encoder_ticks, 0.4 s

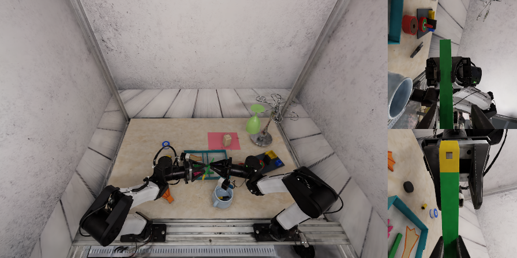R joints 30 91 23 65 -47 -76, 252 -15 176, 24 97 -3, 27 -3 96, 15. L joints -30 75 22 47 48 -99, 228 32 195, 22 -97 -8, 25 -3 97, 35. Camera -144 76 886, 67 0 -74, 0 -100 0
2391,3080,2310,2788,1518,1187,15,1706,2903,2293,2588,2591,917,35

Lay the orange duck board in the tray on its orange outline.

2391,3083,2308,2797,1515,1187,0,1817,2769,2262,2382,2683,1089,54
